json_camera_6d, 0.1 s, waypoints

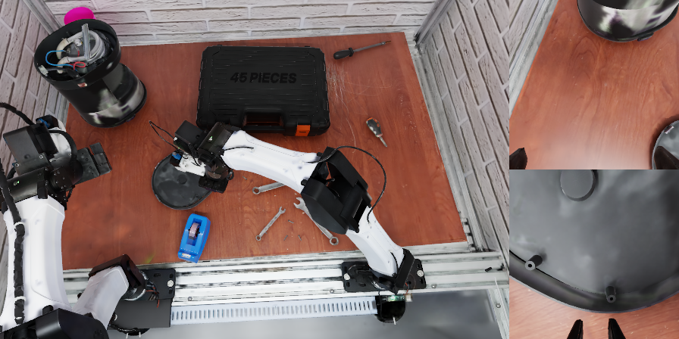R -104 29 856, -15 34 93, 26 -89 37, 18. L -401 -15 741, -21 -20 96, 93 -35 13, 94. Camera 856, 1 -35 -94
{"right": {"position": [-0.104, 0.029, 0.856], "rotation": [-0.954, -0.294, -0.050, 0.257, -0.894, 0.367], "gripper": 0.018}, "left": {"position": [-0.401, -0.015, 0.741], "rotation": [-0.311, -0.914, -0.260, 0.927, -0.352, 0.129], "gripper": 0.094}}

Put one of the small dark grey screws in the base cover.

{"right": {"position": [-0.053, 0.003, 0.847], "rotation": [-0.826, -0.548, 0.133, 0.561, -0.775, 0.290], "gripper": 0.019}, "left": {"position": [-0.401, -0.015, 0.741], "rotation": [-0.311, -0.915, -0.256, 0.926, -0.352, 0.134], "gripper": 0.094}}
